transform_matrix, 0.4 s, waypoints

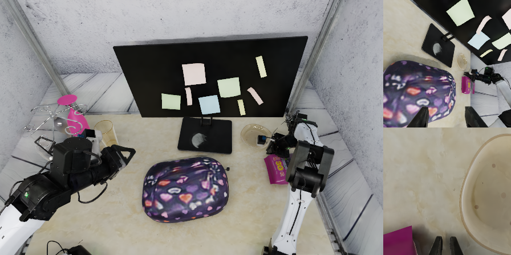R 464 -405 28, 24 39 -89, 97 -14 20, 7. L 251 138 332, 72 -47 -52, 10 -66 74, 39. Camera -119 -67 888, 65 1 -76, -1 -100 -3
right matrix: 0.045 0.969 0.243 0.464 0.912 -0.139 0.385 -0.405 0.407 0.205 -0.890 0.028; gripper: 0.007
left matrix: 0.692 0.100 0.715 0.251 0.584 -0.660 -0.472 0.138 0.425 0.744 -0.515 0.332; gripper: 0.039

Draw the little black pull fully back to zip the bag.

right matrix: -0.067 0.970 0.235 0.451 0.916 -0.033 0.399 -0.393 0.395 0.242 -0.886 0.042; gripper: 0.006
left matrix: 0.693 0.098 0.714 0.251 0.580 -0.663 -0.473 0.137 0.427 0.742 -0.517 0.332; gripper: 0.040
